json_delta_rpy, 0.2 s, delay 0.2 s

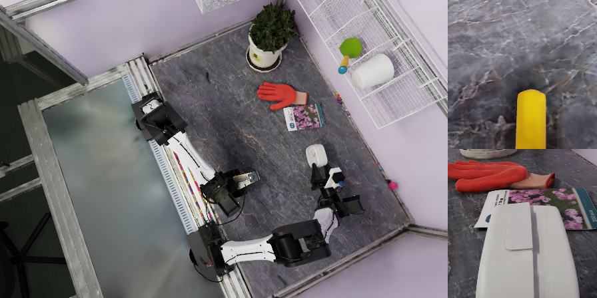R 510 -192 68, 25 95 -17, 97 -26 -4, 39. L 213 -117 41, 67 -6 -74, -11 -99 -1, 49. Camera 117 -124 941, 9 17 -98, 90 -43 0

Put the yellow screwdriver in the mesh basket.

{"right": {"position": {"x": -0.3, "y": 0.1, "z": -0.4}, "grip": 0.41}, "left": {"position": {"x": 2.0, "y": 0.2, "z": -5.0}, "grip": 0.56}}
